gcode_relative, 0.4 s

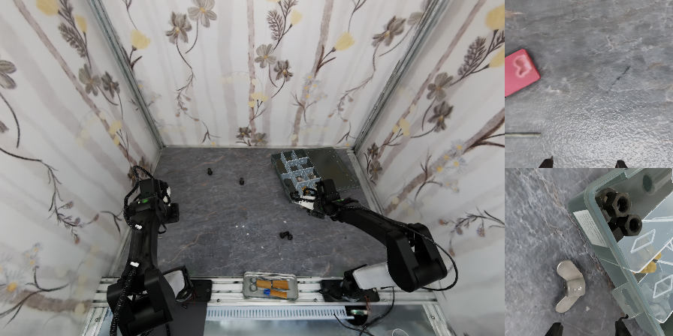R 329 -208 71, 53 12 -84, 83 -27 48, 30. L 237 376 137, 37 5 -93, 17 -98 1, 40. Camera -130 69 884, 63 -1 -77, 0 -100 2

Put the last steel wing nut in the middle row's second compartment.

T1 G91 G1 X13.8 Y4.8 Z-31.9 A-1.8 B5.1 C0.0 S30.7
T2 G91 G1 X0.0 Y0.0 Z0.0 A0.0 B0.0 C0.0 S40.1
